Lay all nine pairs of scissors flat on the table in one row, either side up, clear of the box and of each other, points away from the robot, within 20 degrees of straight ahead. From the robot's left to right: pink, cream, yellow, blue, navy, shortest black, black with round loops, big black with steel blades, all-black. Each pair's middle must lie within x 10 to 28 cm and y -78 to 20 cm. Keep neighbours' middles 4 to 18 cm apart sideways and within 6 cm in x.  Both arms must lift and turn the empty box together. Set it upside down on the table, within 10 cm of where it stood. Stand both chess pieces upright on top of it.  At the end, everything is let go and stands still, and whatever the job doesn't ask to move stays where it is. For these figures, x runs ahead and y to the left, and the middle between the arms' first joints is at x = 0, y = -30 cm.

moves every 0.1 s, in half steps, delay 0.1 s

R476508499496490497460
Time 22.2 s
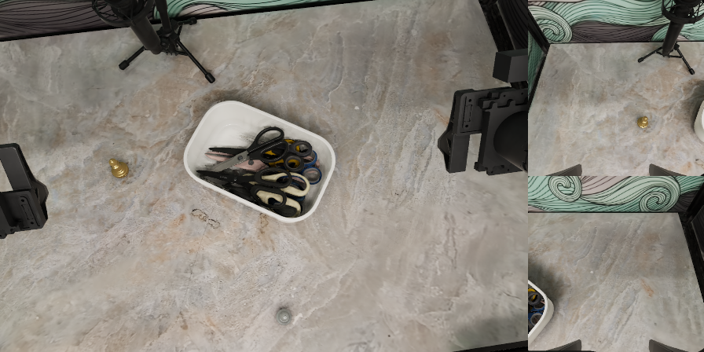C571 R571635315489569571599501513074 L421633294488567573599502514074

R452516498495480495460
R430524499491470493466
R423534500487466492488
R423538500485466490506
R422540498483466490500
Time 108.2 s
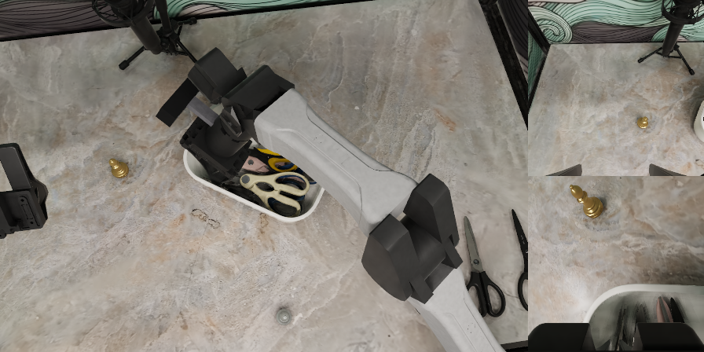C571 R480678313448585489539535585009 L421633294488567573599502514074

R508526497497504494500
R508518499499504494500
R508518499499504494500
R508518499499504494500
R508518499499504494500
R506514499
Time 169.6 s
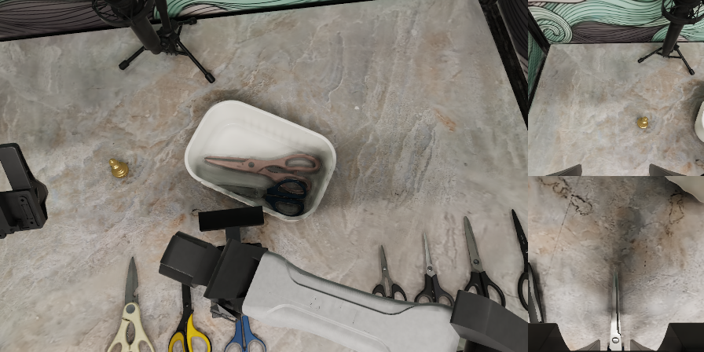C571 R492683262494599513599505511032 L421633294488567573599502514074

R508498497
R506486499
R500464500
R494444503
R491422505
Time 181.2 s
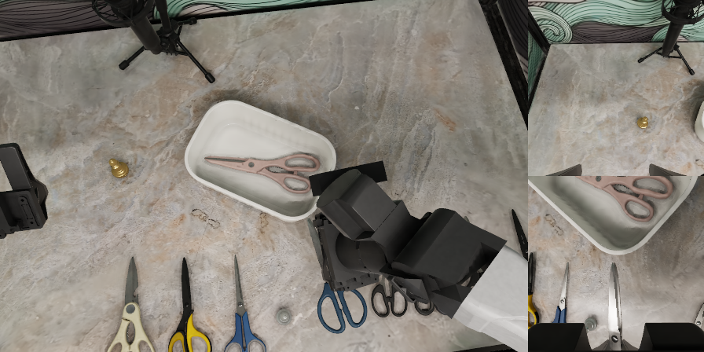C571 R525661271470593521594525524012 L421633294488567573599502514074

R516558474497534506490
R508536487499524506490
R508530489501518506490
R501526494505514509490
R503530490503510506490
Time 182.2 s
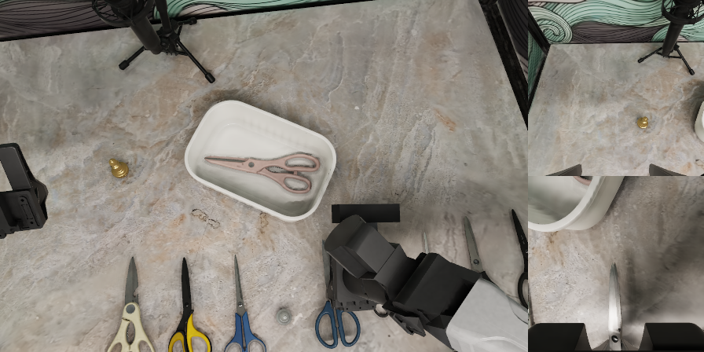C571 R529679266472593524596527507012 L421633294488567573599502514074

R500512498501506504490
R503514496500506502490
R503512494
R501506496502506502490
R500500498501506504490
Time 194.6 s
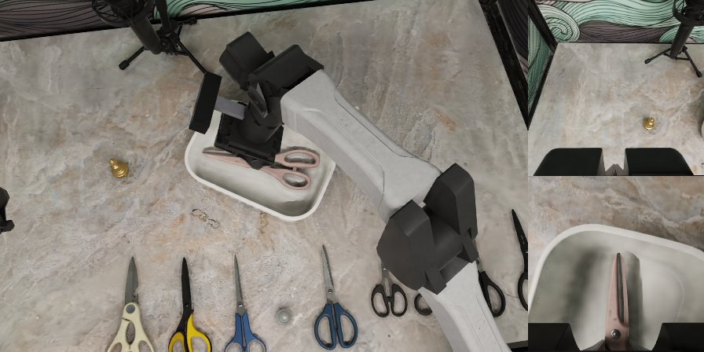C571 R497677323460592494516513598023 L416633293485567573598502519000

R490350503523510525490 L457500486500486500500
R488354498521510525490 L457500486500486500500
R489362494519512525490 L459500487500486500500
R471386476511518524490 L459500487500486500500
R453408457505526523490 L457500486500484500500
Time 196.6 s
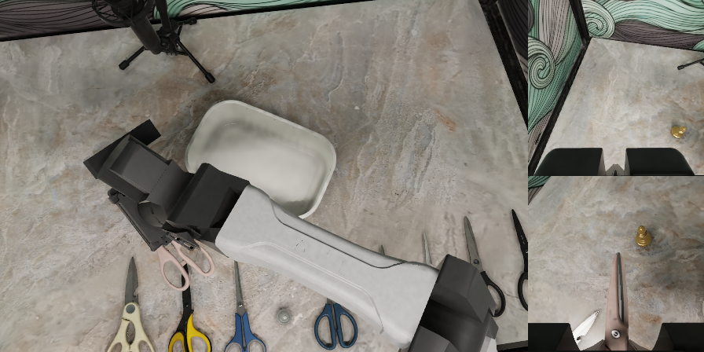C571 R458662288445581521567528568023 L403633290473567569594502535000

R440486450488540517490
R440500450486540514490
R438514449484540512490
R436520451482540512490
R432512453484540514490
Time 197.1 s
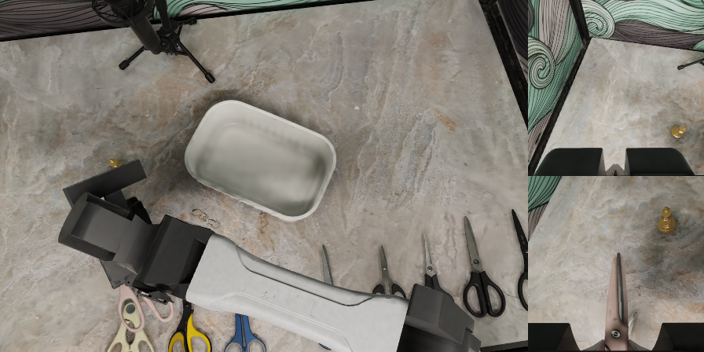C571 R447665275445579526577537552023 L403633290473567569594502535000

R425494456487540520490
R419480457489542525490
R419476455489542525490
R421480457487540522490
R441478474489532519490
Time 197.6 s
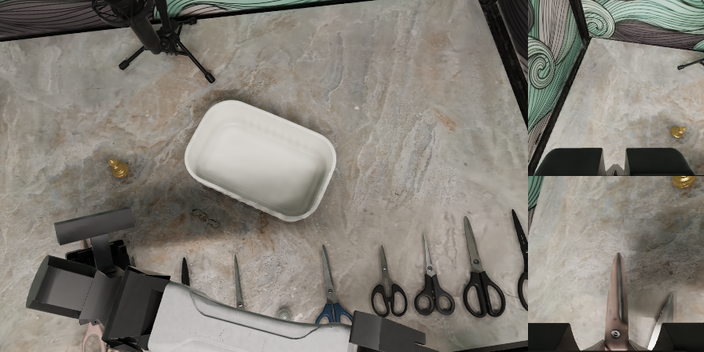C571 R435673263447579530584544532023 L403633290473567569594502535000

R452482480492528515490
R458482482492526513490
R457482486494524513490
R462482485494520513490
R472486486497516510490
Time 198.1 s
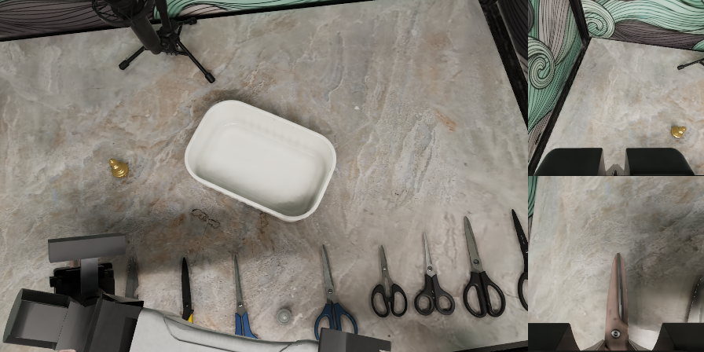C571 R428676258448579533585549518023 L403633290473567569594502534000

R479492491497512508490
R482492496497510506490
R484486502499508506490
R482482502499506508490
R484488500499506506490
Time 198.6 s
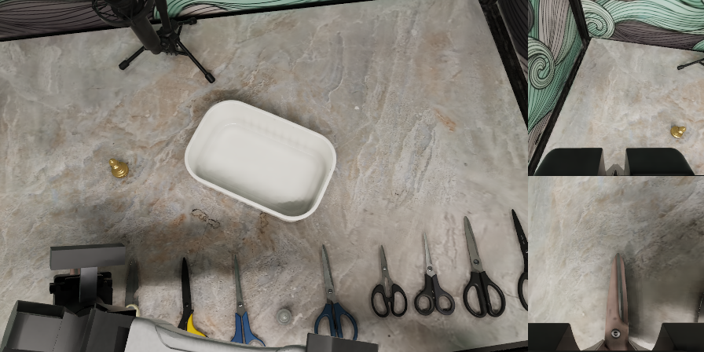C571 R426680256449579534586549513023 L403632290473567569594502534000

R484490500499506506490
R486488498499506506490
R488486498501504504490
R488484498501504504490
R488484498501504504490
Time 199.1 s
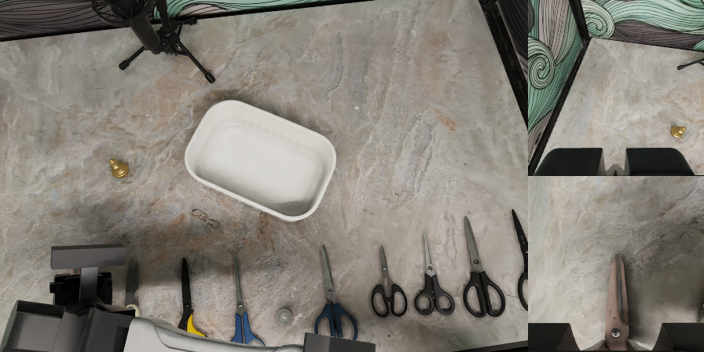C571 R426680256450579534586550512023 L403632290473567569594502534000

R490484499501504504490
R490484499501504504490
R492484499
R492484499
R494486499
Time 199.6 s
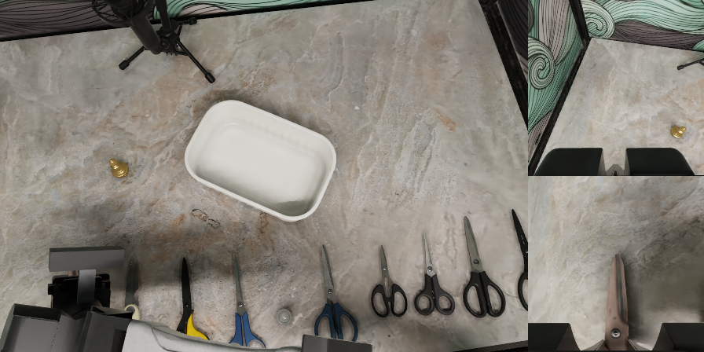C571 R425680256450579535586550511023 L403632290473567569594502534000

R496488501
R500494502
R500494500
R500496500
R500496500
R500496500
R500496500
R500496500
R500496500
R500496500
R500496500
R500496500
R500496500
R500496500
R500496500
hold
R500500498
R502502498498502500490
R502502498498502498527
R502504498498502498527
R500500500498502500525
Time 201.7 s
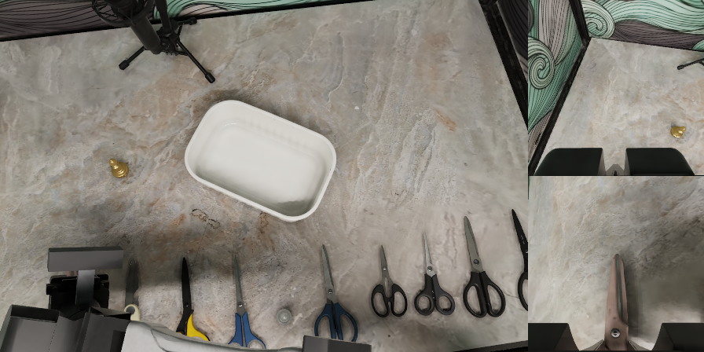C571 R425679256450579536586550510035 L403633290473567569594502534000

R500504500
R507496495
R513488490
R529466482
R540444471
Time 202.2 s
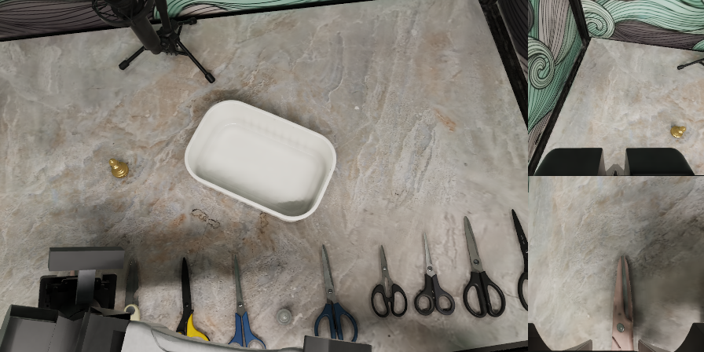C571 R426679256451579536586550509050 L403633290473567569594502534000

R544416470502498502500
R546404472503496504500
R554422501509490505500
R561448530516486504500
R564476553520478501500
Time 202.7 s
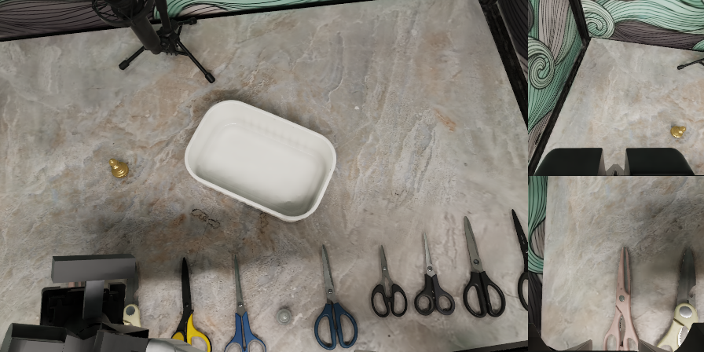C571 R433665251446577535584553512050 L403633290473567569594502534000

R567490571522476499500
R568494580523472497500 L516506500502504500500
R567490573523470497500 L534510501504508501500
R564486565522466499500 L556514503506514499500
R563484559522464501500 L572514507508518499500
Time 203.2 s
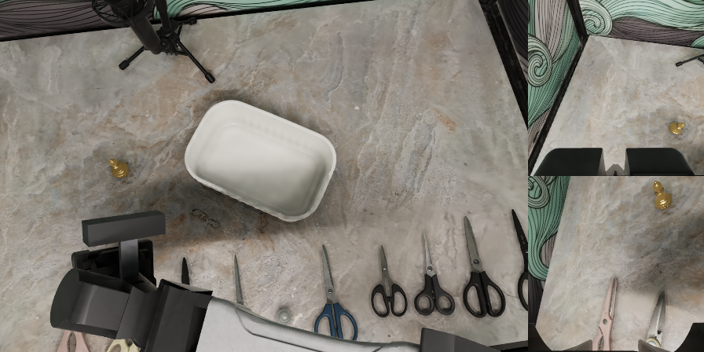C571 R443661266439570538580554528050 L406634289475567570595502532000

R563486559522464501500 L578516506510518499500
R563488559522464501500 L578518504510518497500
R563490557522464501460 L578520502508518497500
R561490555524462501460 L576520502508516497500
R561490555524462501466 L578520504508516497500
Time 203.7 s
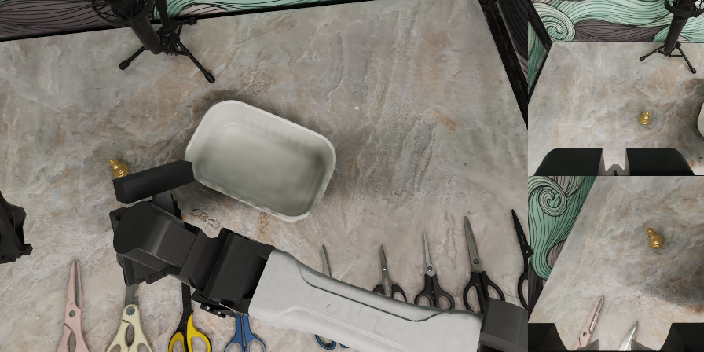C571 R454657280430562536571552548024 L422639289489562577599500515000

R561492555524462501488 L576520502508514497500
R562494553524462503500 L576520502508514499500
R562498551524462503500 L574520502508512499500
R564500547522462503500 L574520502510512497500
R565502545524462503500 L572520502508512497500
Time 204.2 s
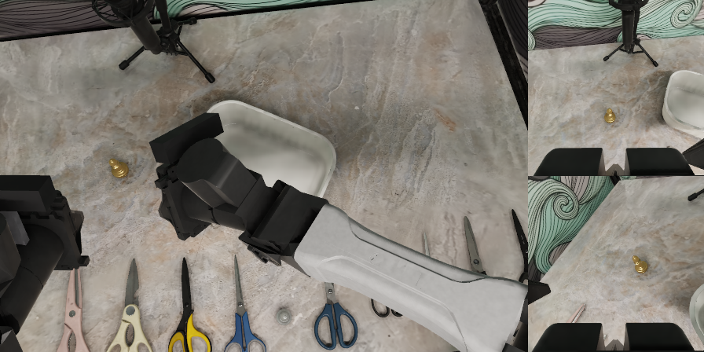C571 R464655295422555531559547566000 L440643289502558582600499498000

R565502545524462505500 L573522500508512497500
R563504545524462505500 L574522502508514497500
R563504543524462505500 L574524502506514499500
R563504543525462507500 L574526502506514499500
R561508542523462507500 L574530502506514499500
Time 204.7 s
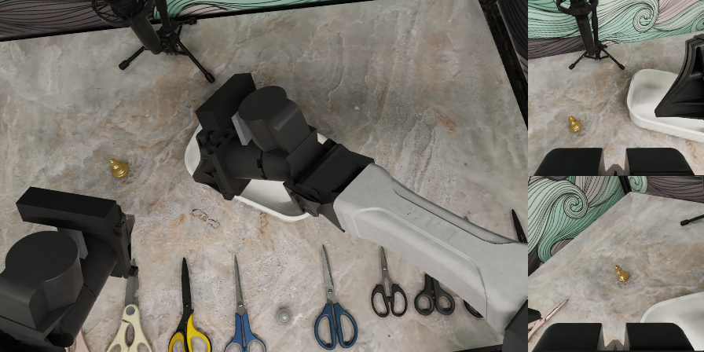C571 R476654308415548523544539581000 L456647289516551585598499482000

R561514542523462507500 L575536500504514501500
R559518544524462505500 L575538500502514500500
R556524546522462505500 L575536500502514500500
R554526550522462505500 L572540502504514501500
R551520553523462507500 L572544502506514501500
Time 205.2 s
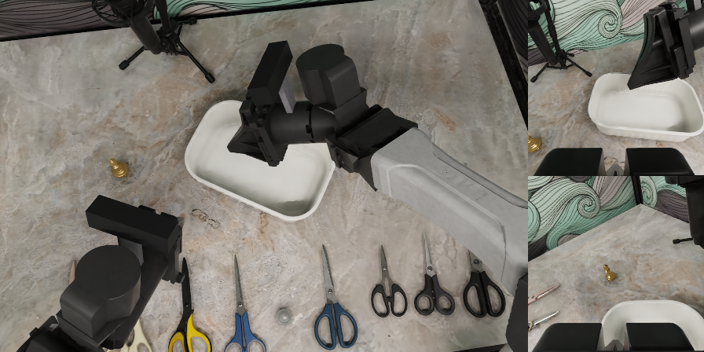C571 R489653320410541513527530592000 L473651289529545585595499468000

R551514557525462509500 L562558502506512501500
R551510557527462512500 L554572503508510501500
R551512559529462512500 L533586506508504501500
R551512559531464512500 L519596507508500501500
R550516563532464514500 L510596513508498503500
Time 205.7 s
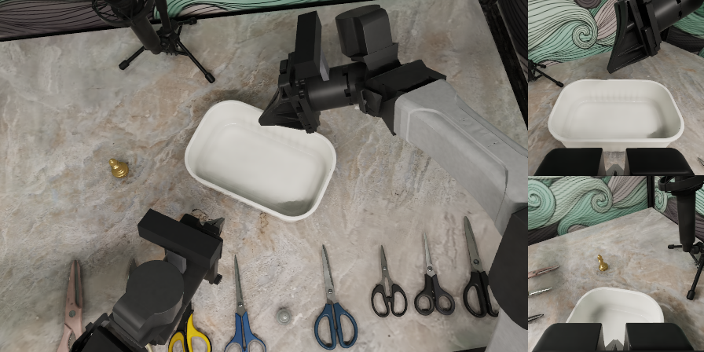C571 R500655332407538500509521597000 L486661292539533586591498459000

R550520565534464517500 L510594519508498503500
R539542558534466519500 L512576530506498503500
R530562548534468519500 L515562536503498504500
R513576526526474518500 L511536526
R500574516522480515500 L509512521
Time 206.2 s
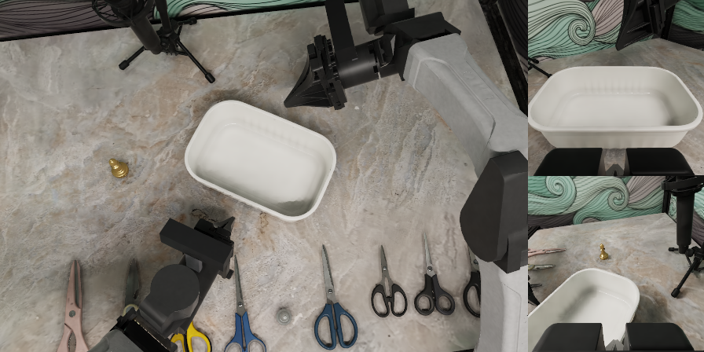C571 R510660341407533486490512599000 L488676296540528587591500459000

R497562506515486512500 L510492519
R499542504509492509500 L512490520
R498536500505492509500 L510492519
R499538496501492508500 L510492517
R499546496499492508500 L506494513
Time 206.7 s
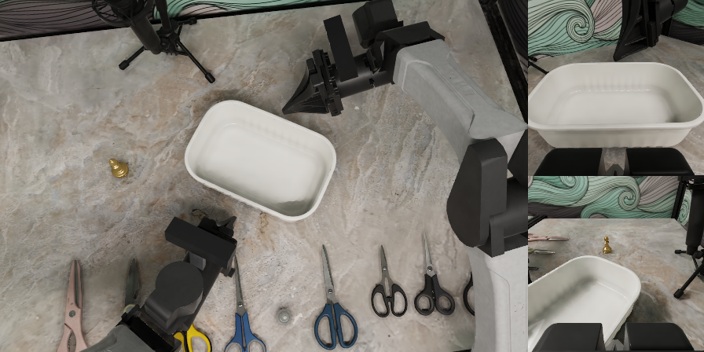C571 R509668341406529482482503598000 L489677297540528587591500458000

R501546496499494506500 L503498508
R500538498499494506500 L499500504
R499534496499494506500
R498534498501494506500
R500534498501496506500
